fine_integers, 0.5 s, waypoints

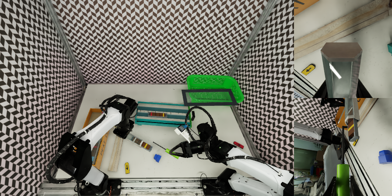R 124 -47 166, -9 94 -33, 45 -26 -85, 18. L 236 193 127, 2 2 -100, 87 -50 1, 37. Camera -129 80 883, 63 -1 -77, -1 -100 1
12428,-4749,16600,-18494,-5010,-2317,1756,23603,19256,12693,-27127,-15654,-525,3660

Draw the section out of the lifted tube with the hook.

17413,-7774,14600,-18512,-5215,-6892,196,23646,19283,12686,-27141,-15646,-532,2460
